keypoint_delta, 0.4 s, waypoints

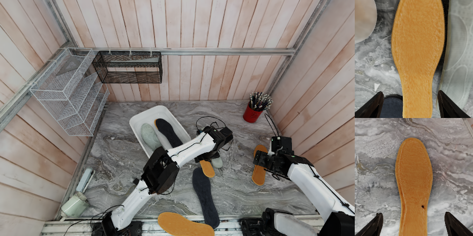R 428 726 317, 20 89 41, 91 -1 -42, 85. L 131 751 358, -7 98 18, 97 3 25, 75. Camera 801, 0 77 63, 100 0 0

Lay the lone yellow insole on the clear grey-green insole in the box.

R498564493499500504504501493 L502539501506498504498501500
